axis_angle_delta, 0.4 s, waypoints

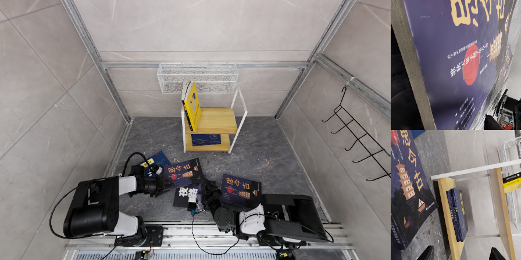R 190 19 122, 92 39 -9, 17 -19 97, 48. L 208 196 34, 18 -81 -56, 15 -54 83, 53. Camera -50 65 801, 65 0 -76, 0 -100 0

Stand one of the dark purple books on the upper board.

right rotation: -0.90 -0.43 0.07 0.1; gripper: 4.9
left position: 1.2 -0.9 0.7; rotation: -0.79 -0.49 0.38 3.8; gripper: 4.6
